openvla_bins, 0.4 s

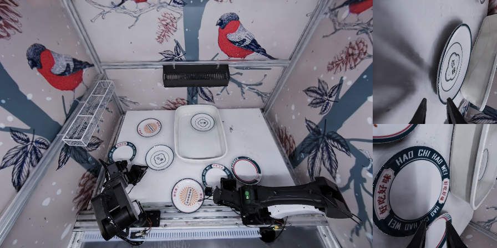R 189 300 789, -13 -10 99, -4 -99 -10, 26. L -241 267 889, 47 -10 88, 41 -86 -32, 26. Camera 889, -1 -64 -77

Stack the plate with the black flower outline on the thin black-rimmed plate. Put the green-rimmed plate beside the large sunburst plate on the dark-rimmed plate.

136 177 123 129 112 94 71 128 128 128 128 128 128 71
